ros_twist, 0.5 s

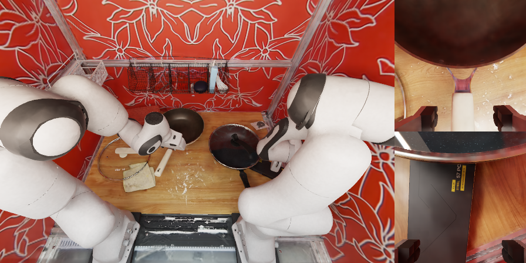R 318 -474 76, -5 -9 -99, 91 -40 -1, 78. L 358 107 132, 16 -4 -99, -22 -98 0, 54. Camera -121 -51 876, 62 0 -78, 1 -100 0

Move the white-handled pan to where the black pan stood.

right_twist: {linear: {x: 0.014, y: 0.028, z: -0.001}, angular: {x: 0.27, y: -0.12, z: 0.01}}
right_gripper: {position: 0.078}
left_twist: {linear: {x: 0.012, y: -0.002, z: -0.050}, angular: {x: 0.00, y: 0.00, z: 0.00}}
left_gripper: {position: 0.057}
